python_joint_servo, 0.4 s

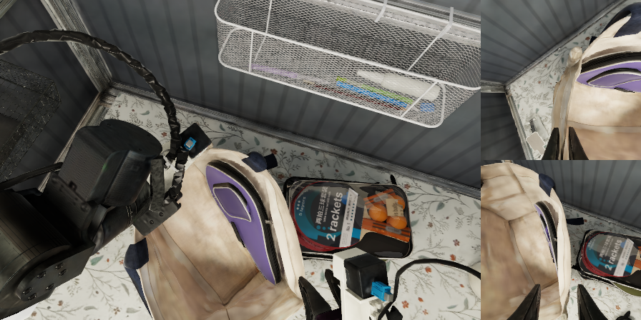R joints 28 86 92 -42 -8 2, 372 -82 337, 63 51 -59, 54 -83 -13, 37. L joints -21 114 141 -79 -12 18, 449 174 344, 63 -1 -77, -45 -82 -35, 8. Camera 322 24 779, 39 10 -92, 31 -95 3
right.servo_j([0.489, 1.503, 1.609, -0.735, -0.148, 0.043])
right.gripper.move(0.037)
left.servo_j([-0.368, 1.990, 2.453, -1.376, -0.213, 0.317])
left.gripper.move(0.008)

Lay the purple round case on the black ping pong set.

right.servo_j([0.623, 1.697, 1.882, -0.804, 0.117, -0.044])
right.gripper.move(0.036)
left.gripper.move(0.000)
